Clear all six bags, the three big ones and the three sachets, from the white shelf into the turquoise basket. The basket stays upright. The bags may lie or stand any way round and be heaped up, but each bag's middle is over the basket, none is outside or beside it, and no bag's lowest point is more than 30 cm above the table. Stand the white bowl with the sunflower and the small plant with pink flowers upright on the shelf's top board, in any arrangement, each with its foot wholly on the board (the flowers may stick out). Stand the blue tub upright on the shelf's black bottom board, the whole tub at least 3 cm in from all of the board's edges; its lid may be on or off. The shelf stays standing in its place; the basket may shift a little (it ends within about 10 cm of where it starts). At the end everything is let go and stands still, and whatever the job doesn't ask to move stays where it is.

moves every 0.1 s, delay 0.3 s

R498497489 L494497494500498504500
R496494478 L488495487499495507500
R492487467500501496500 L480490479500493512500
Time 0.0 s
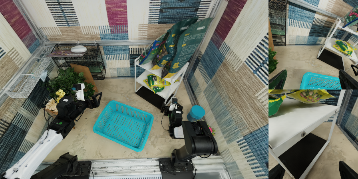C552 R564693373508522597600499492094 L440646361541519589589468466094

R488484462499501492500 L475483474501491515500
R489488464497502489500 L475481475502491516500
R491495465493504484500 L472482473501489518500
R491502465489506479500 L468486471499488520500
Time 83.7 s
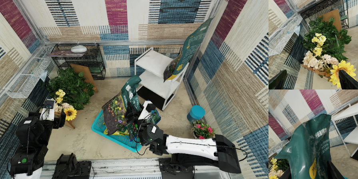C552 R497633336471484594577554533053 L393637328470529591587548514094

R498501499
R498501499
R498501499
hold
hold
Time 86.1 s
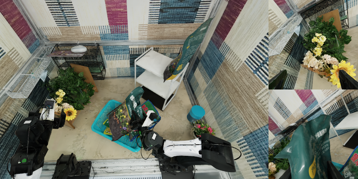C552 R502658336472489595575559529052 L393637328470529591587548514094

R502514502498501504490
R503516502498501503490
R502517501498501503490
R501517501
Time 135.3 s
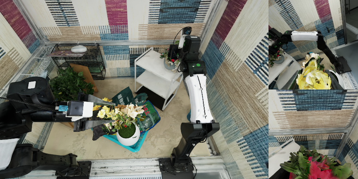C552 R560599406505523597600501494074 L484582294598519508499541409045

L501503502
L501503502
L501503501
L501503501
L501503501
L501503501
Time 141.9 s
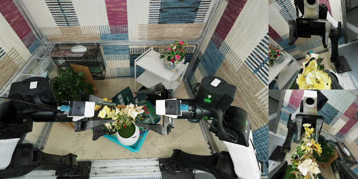C552 R501580295401507507503453588089 L484583295598520509500541409045

R503497498
R502499500
hold
hold
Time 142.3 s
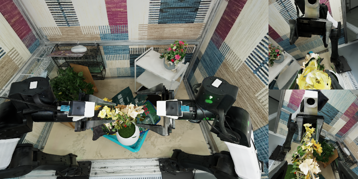C552 R501580295401507507503452588089 L484583295598520509500541409045

hold
hold
hold
R493507503
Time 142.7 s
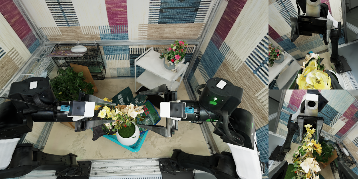C552 R503579294400506508504452588089 L484583295598520509500541409045

R488513505499499501500
R482519508
R480517508500499503500
R480513507500499506500
R481510507501499507500
R486503506501500507500
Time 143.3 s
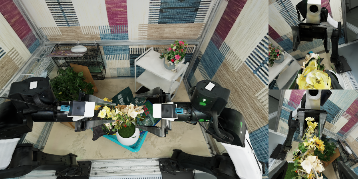C552 R498587296401510506501454589089 L484583295598520509500541409045

R489497503501500507500
R491496501501499507500
R491500501501499506500
R491502502500500505500
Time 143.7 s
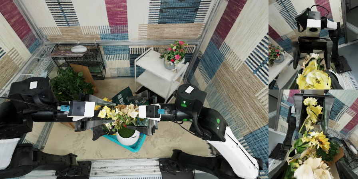C552 R492593299401508506501455589089 L484583295598520509500541409045

R492501501500499504500
R493499501500500505500
R494499501500500504500
R494501501500499504500
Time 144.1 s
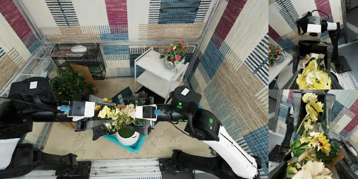C552 R489595300400507505502454589089 L484583295598520509500541409045

R494501501499499504500
R495501500499499503500
R497498499499500503500
R499495499500500503500
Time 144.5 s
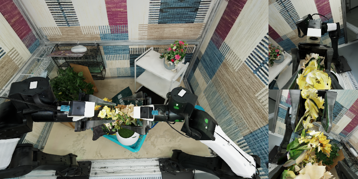C552 R487597301400505505502455589089 L484583295598520509500541409045

R499496498
R499497498
R499498498
R500498499
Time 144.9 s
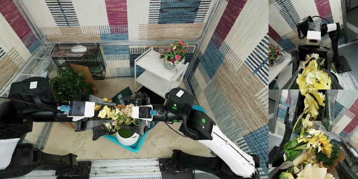C552 R487597301400505505503454589089 L484583295598520509500541409045

hold
hold
hold
hold
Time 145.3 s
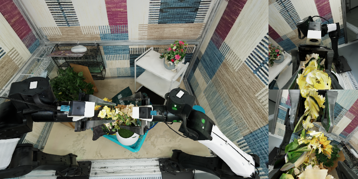C552 R487597301400503505503455589089 L484583295598520509500541409045

R500501500500500500460
R500501500500500500460
R500501500500500500460
R500500501500501500460
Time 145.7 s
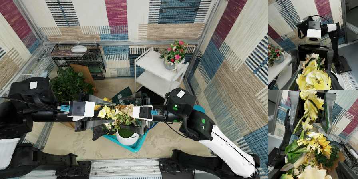C552 R487596301400502505503455589070 L484583295598520509500541409045

R500500501500501500460
R500500501500501500460
hold
hold
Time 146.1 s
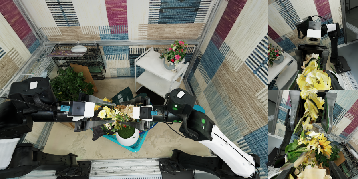C552 R487596300400503504503455589060 L484583294598520508499541409045

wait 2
L500500501500499500527
L500500501500499500527
L500500501500499500524
R500496498 L499509500498500503500
R501493497501498502490 L500514500497500506500
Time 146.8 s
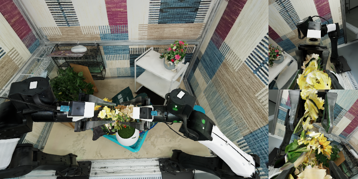C552 R487598301400504506504455589060 L484581295598517509501542409070

R501493496501498502490 L501515500497500506500
R501492497501498502490 L502516501497500506511
R501493497501498502490 L502513501498500505511
R501493497501498502490 L502510501498500504506
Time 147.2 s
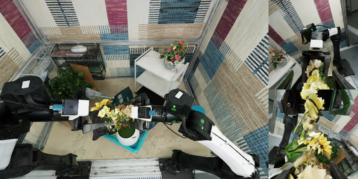C552 R487598302400505507504456590060 L483579294598515509501543410071

R501492498501499502490 L502507500
R501493498 L502503501
R501495499 L502502501
R501498500 L502501501500500500511
